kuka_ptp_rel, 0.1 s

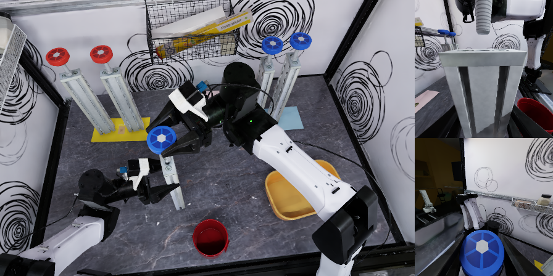R joints 37 112 106 15 -86 8, 262 100 428, -54 84 1, 84 54 4, 58. L joints -10 78 23 59 65 -3, 269 103 234, 26 -97 3, -97 -26 0, 61. Camera 15 4 865, 50 1 -87, -1 -100 -1

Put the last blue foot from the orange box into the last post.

R: PTP_REL {A1 -0.01, A2 -0.03, A3 -0.50, A4 0.52, A5 0.00, A6 0.10}
R: GRIP(39.1)
L: GRIP(39.0)
